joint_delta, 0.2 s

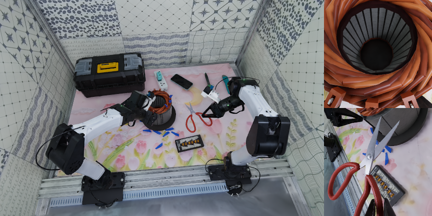R joints -7 83 65 -79 -47 -51, 233 -202 186, 0 75 -67, 66 -50 -56, 9. L joints -39 84 54 -23 -1 0, 300 70 125, 45 -38 -81, -62 -79 2, 88. Camera -192 20 930, 54 -2 -84, -7 -100 -2

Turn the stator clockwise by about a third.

R500500500500502500491 L604563538527695756499
